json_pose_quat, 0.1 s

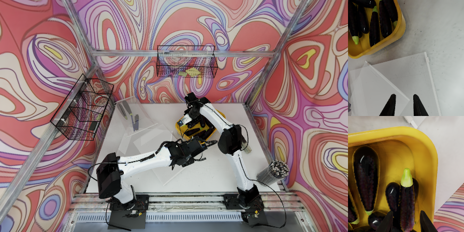R 479 -40 111, 28 16 -95, 76 57 32, 37. L 206 -1 160, 49 -21 -85, -84 -38 -39, 22. Camera -137 73 892, 64 -1 -77, -1 -100 0
{"right": {"position": [0.479, -0.040, 0.111], "rotation": [0.089, 0.442, 0.882, 0.137], "gripper": 0.037}, "left": {"position": [0.206, -0.001, 0.160], "rotation": [0.058, -0.784, 0.555, -0.272], "gripper": 0.022}}

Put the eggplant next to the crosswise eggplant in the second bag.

{"left": {"position": [0.153, -0.005, 0.144], "rotation": [0.174, -0.793, 0.493, -0.311]}}
